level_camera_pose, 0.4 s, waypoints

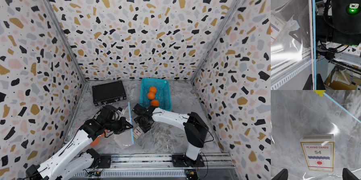R 55 813 316, -19 98 0, 64 13 -76, 76. L -11 656 254, 83 55 12, 54 -84 8, 3. Camera 882, 2 77 64, 100 -2 0
R514703329481598500564513424076 L497664313583555512554416508003

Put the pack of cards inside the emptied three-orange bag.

R514700329481598501564513424077 L497664313583555512554416508000
